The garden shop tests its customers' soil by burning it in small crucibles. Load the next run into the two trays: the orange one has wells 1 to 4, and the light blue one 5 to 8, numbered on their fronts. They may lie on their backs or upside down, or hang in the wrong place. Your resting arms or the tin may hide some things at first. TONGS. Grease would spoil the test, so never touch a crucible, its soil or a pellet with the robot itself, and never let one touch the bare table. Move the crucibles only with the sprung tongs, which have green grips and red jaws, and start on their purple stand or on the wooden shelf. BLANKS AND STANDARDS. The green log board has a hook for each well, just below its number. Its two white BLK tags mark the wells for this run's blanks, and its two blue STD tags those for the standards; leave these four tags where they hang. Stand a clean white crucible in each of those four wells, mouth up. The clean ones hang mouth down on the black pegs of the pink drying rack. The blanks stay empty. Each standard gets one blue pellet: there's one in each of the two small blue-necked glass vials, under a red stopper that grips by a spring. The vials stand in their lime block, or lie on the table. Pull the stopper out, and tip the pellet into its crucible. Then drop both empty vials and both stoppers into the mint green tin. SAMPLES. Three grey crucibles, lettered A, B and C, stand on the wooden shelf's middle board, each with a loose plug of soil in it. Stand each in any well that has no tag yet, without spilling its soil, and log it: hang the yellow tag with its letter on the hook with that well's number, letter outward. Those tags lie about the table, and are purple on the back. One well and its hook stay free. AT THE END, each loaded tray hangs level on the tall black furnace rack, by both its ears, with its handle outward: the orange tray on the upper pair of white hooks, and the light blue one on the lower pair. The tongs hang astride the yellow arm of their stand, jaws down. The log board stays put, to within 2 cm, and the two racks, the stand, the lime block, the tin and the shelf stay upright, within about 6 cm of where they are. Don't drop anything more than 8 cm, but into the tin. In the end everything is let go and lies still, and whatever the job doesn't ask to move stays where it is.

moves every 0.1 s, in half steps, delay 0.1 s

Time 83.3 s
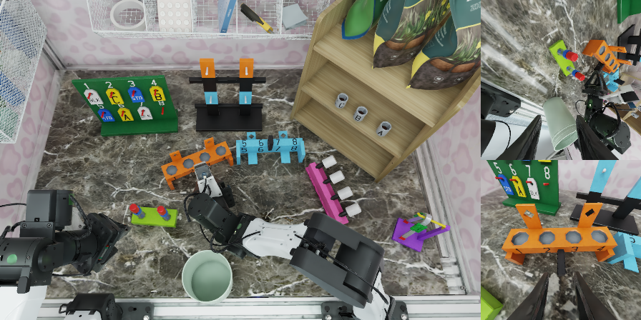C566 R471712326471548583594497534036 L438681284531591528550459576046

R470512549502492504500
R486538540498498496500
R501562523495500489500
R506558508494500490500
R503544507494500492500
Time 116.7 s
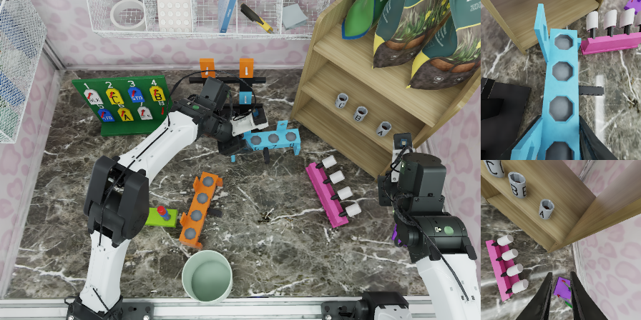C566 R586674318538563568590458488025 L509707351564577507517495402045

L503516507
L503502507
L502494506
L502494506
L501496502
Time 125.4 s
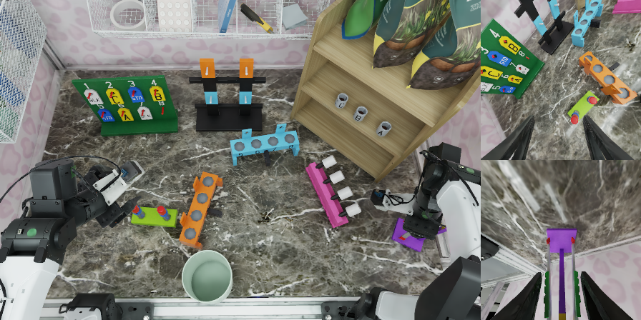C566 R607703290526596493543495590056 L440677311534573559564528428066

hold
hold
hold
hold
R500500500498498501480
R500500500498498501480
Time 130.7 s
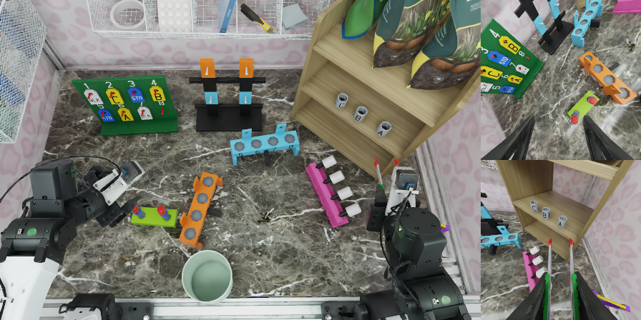C566 R575670311524540589597484481037 L440677311534573559564528428066

R506440578556522526500
R506440578544510518500
R504442578536502513500
R512438577532500509500
R514434576531500507500
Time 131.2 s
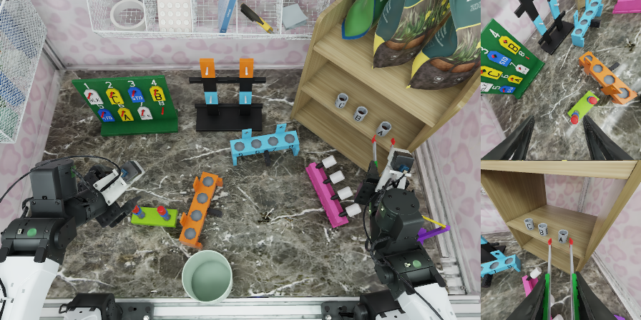C566 R575671324528530591596495472037 L440677311534573559564528428066

R516450559524502505500
R517462541519506503500
R513456525519504503500
R509452518519504503500
R507446517521504504500
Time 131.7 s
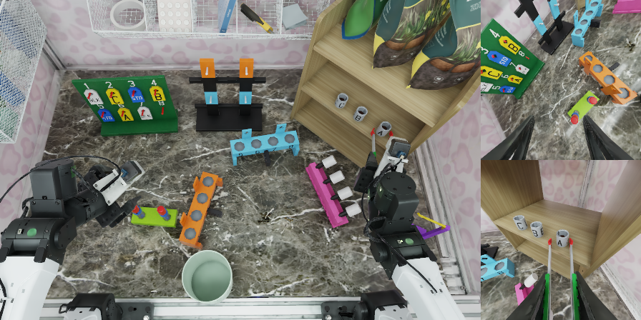C566 R577676332530534589595495470037 L440677311534573559564528428066

R507444517521504504500
R507444517521502504500
R506446515521502504500
R504450516520502502500
R500462511516502502500
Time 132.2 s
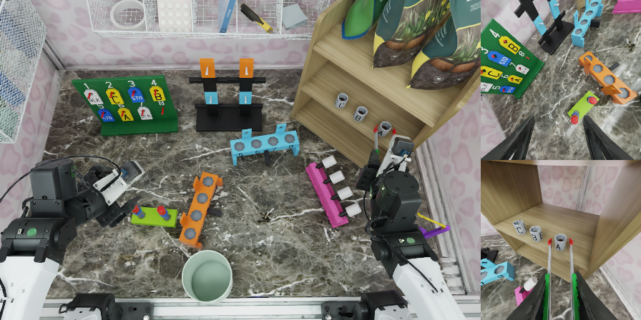C566 R578673333530531590595496469037 L440677311534573559564528428066

R500476506510500502500
R501488502
hold
hold
hold
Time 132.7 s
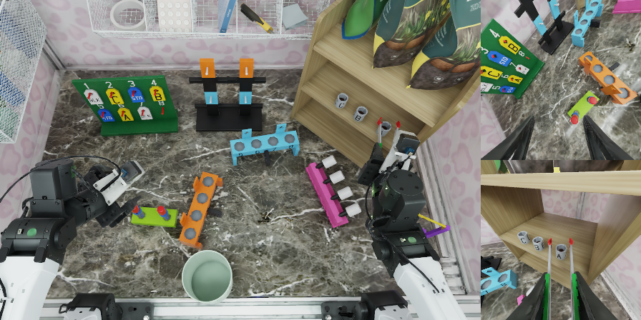C566 R578669334530526592595499469037 L440677311534573559564528428066

hold
R501506502
R502510504500500500500
R502518506
R503526507
R504534505
R503540503
R502548499
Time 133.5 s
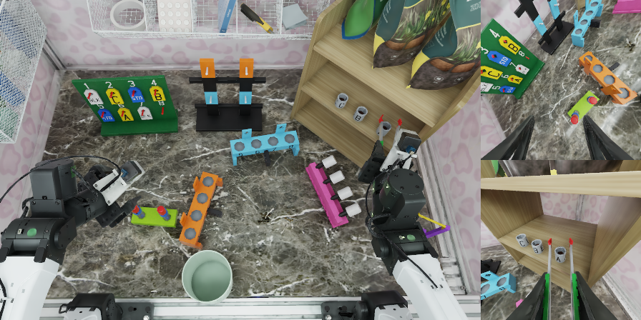C566 R579669336531524592595500468037 L440677311534573559564528428066

R501552497
R501548497
R499538498
R499526498
R499524498
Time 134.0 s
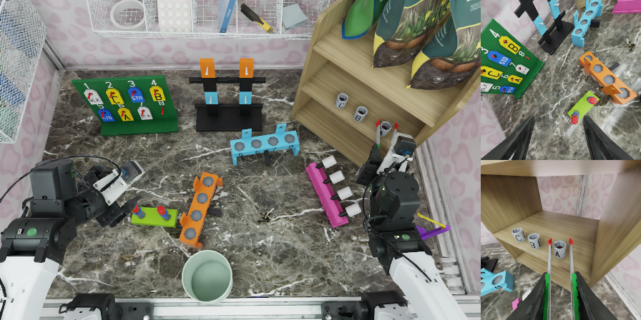C566 R579674336531524592595500468037 L440677311534573559564528428066

R500526496
R500528494492500497500
R500530494492500497500
R500530494492500497500
R498526494493500499500
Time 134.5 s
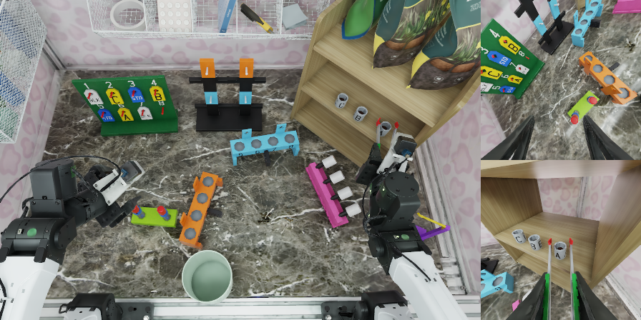C566 R579673337531523592595501468037 L440677311534573559564528428066

R498516496
R499504498
hold
hold
R502502499499500498463
R502502499499500498463
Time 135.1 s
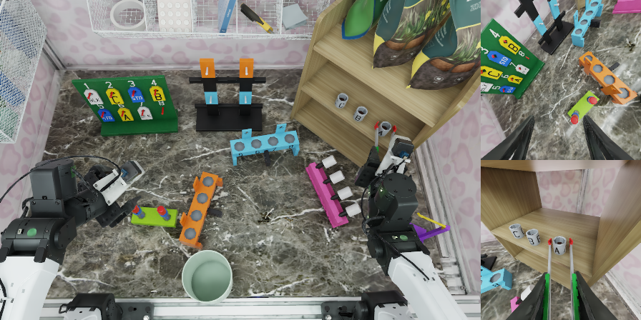C566 R579676336531526592595500468034 L440677311534573559564528428066

R502502499499500498470
R500502500499500498471
R500502500499500498471
hold
hold
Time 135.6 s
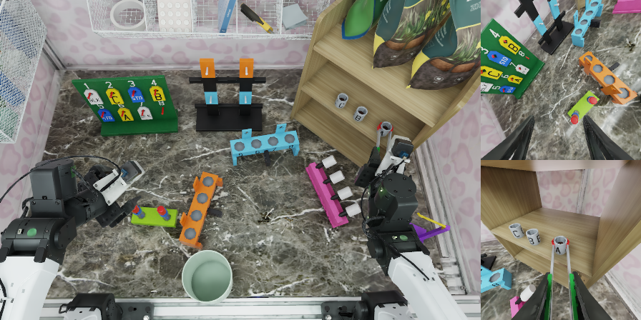C566 R579676336531526592595499469031 L440677311534573559564528428066

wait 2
R499494498498500501490
R497488497496500500490
R496482495493502499490
R495476493493502499490
R497472486493504499490
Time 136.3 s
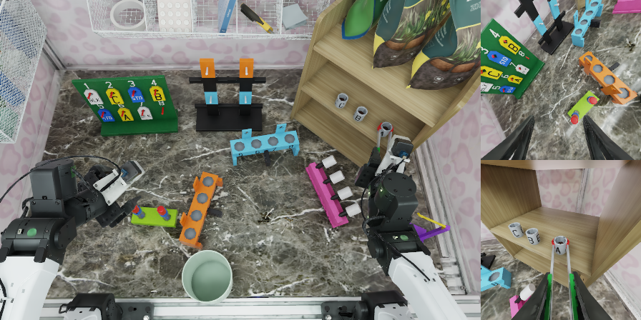C566 R579676335531527591595498468031 L440677311534573559564528428066

R500470478496506500490
R498482460494508500490
R498494442494508500490
R492492428496506502490
R488492418496506502490
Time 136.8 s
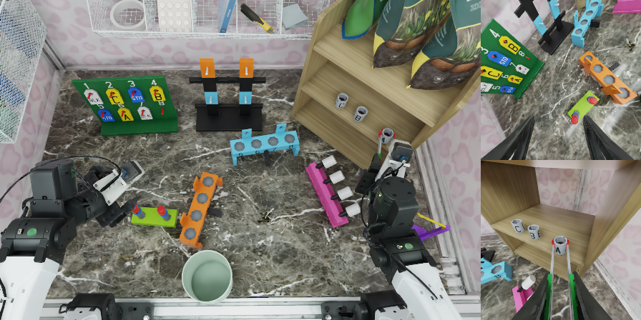C566 R578674329534529589594494467031 L440677311534573559564528428066

R477490440500500504490
R470486465504496505490
R448476511509484507490
R421466545515474509490
R395468570516466508490
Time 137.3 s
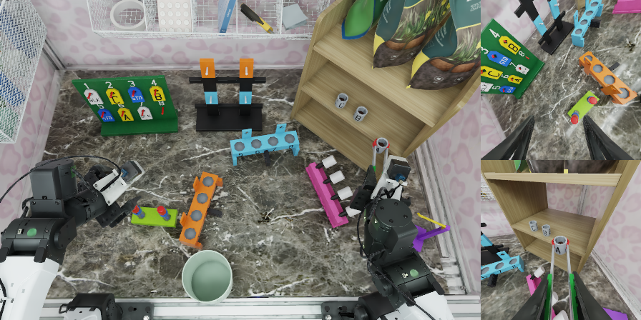C566 R571670322528526592596496472031 L440677311534573559564528428066

R374464582519458509490
R360460580522456512490
R356462575522456512490
R349466564525456513490
R346478557523456514490
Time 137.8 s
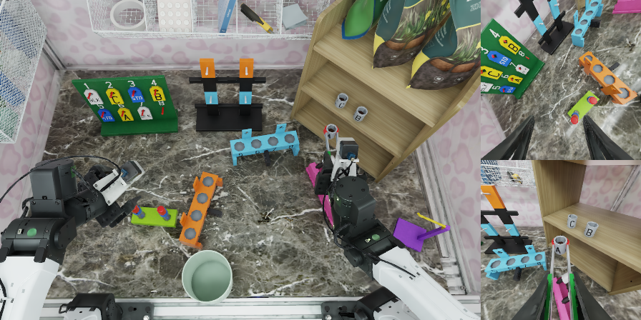C566 R550678333508530595600495493031 L440677311534573559564528428066

R348492546521458513490
R350500536519458514490
R365498525519462514490
R380496519516468513490
R406494513516474513490
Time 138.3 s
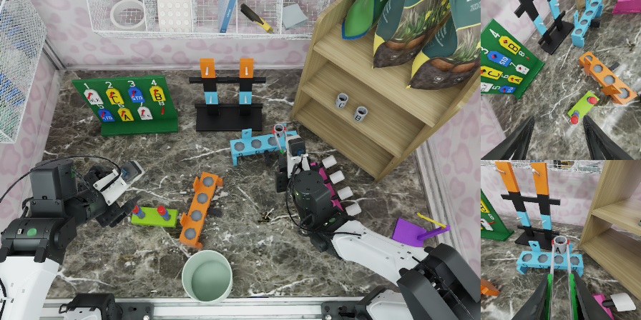C566 R522690339482530594598496520031 L440677311534573559564528428066

R424498510514480514490
R452514505511488511490
R470528501508492508490
R485530500504494505490
R496532500501496502490
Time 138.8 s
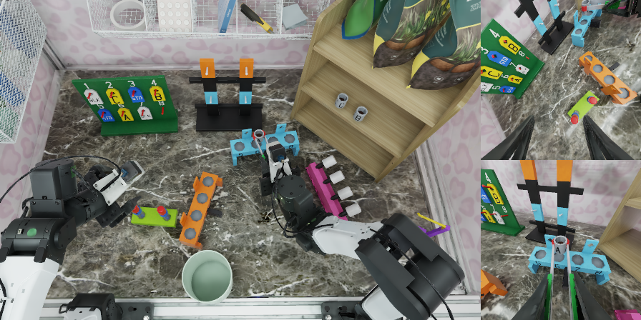C566 R513699339475529592596496528031 L440677311534573559564528428066

R494510502
R493496503504496505490
R491488504504496505490
R490490502504496505490
R490492502502496504490
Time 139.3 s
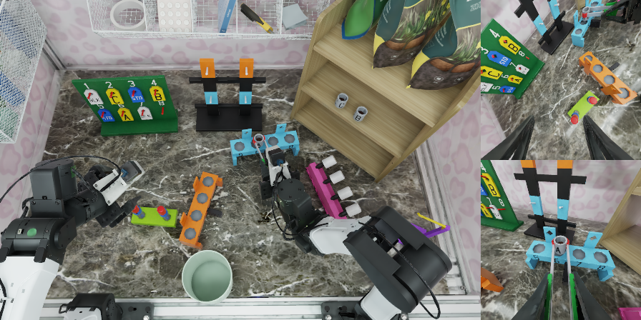C566 R513703339475529592596496528031 L440677311534573559564528428066

R490492502
R492494501
R494494502
R494496502
R497494503
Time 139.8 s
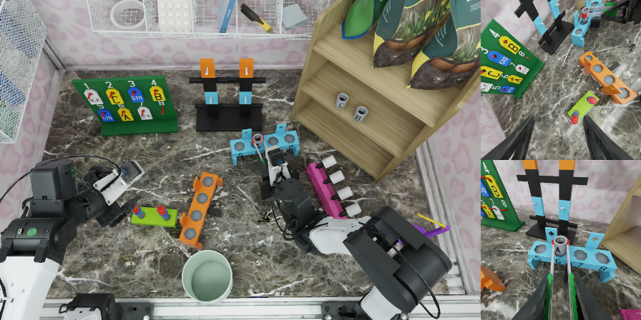C566 R512702338473529592596496529031 L440677311534573559564528428066

R497496503
R499496503
R499496503
R499496503
R499496503
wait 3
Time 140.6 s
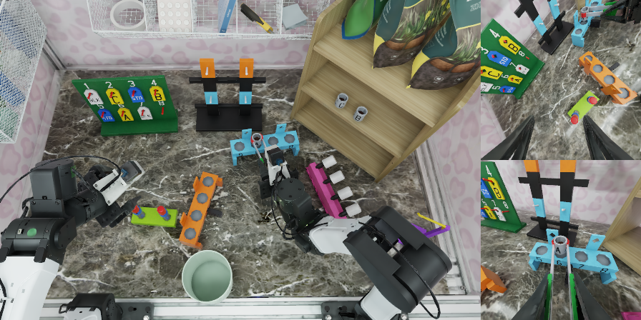C566 R512702339472528592595497530031 L440677311534573559564528428066

hold
R503504501
R503506501
R503510503
R505512502
R508512503
R508512503
R504514500
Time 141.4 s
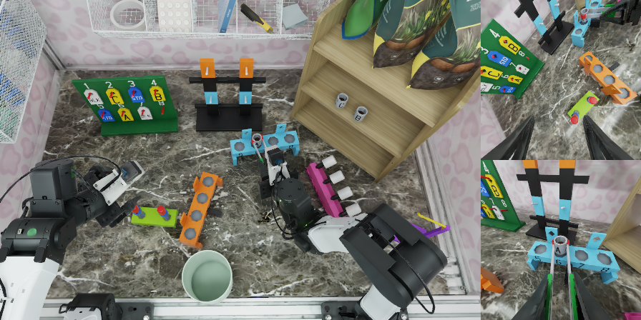C566 R512703339473528592596497529031 L440677311534573559564528428066

R504518498
R503518497
R503516497
R505512496
R505508496
